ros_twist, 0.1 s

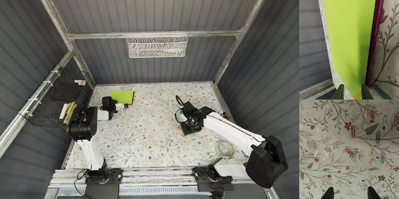R 222 -191 109, 13 2 -99, 24 -97 1, 45. L 505 316 42, 83 0 -56, -56 0 -83, 24. Camera -79 23 821, 62 2 -79, -1 -100 -3

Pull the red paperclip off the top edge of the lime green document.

right_twist: {linear: {x: 0.000, y: -0.005, z: -0.004}, angular: {x: 0.00, y: 0.00, z: 0.00}}
right_gripper: {position: 0.046}
left_twist: {linear: {x: -0.037, y: 0.001, z: 0.112}, angular: {x: 0.00, y: 0.00, z: 0.00}}
left_gripper: {position: 0.038}
